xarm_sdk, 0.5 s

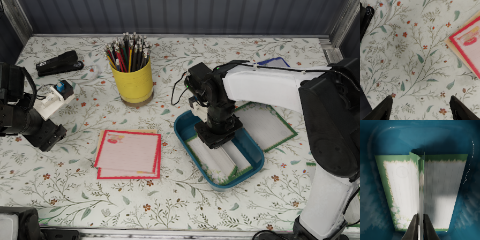R 252 -118 53, 0 -2 -100, 53 -85 1, 6. L 259 297 128, 51 -3 -86, -59 -74 -32, 74. Camera -129 -41 704, 57 3 -82, 2 -100 -2
right.set_servo_cartesian([252.3, -118.0, 52.9, 179.3, 0.7, 31.7])
right.set_gripper_position(58)
left.set_servo_cartesian([259.0, 297.4, 127.8, -159.6, -23.1, -47.0])
left.set_gripper_position(707)

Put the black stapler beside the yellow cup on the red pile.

right.set_servo_cartesian([249.7, -119.5, 50.9, 179.5, 1.1, 31.8])
right.set_gripper_position(643)
left.set_servo_cartesian([318.0, 333.9, 134.6, -157.6, -19.3, -58.6])
left.set_gripper_position(717)
